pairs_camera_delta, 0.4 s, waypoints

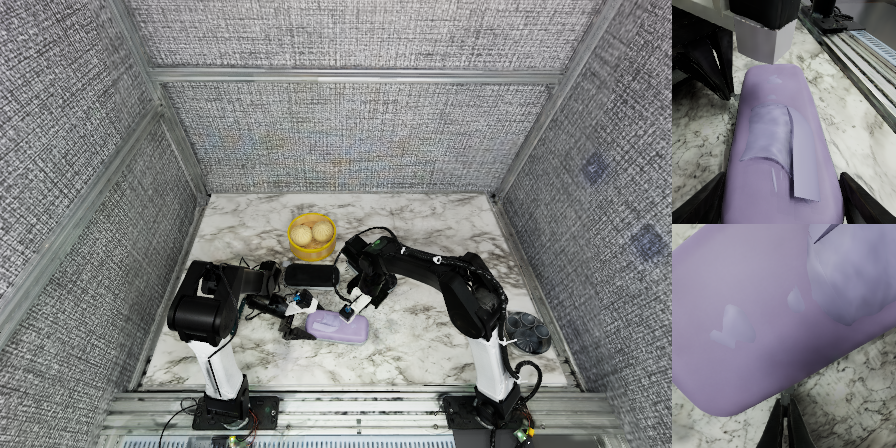R 71 246 901, -20 77 61, -77 -51 38, 4. L -57 275 860, 87 44 21, -22 74 -64, 82. Camera 877, 0 -64 -77

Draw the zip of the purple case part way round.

R: position x=+30 y=+15 z=-11 rotation rx=-2.4 ry=+13.7 rz=+18.1 grip=-4 | L: position x=-3 y=+3 z=+3 rotation rx=+1.0 ry=-0.6 rz=+1.2 grip=-21
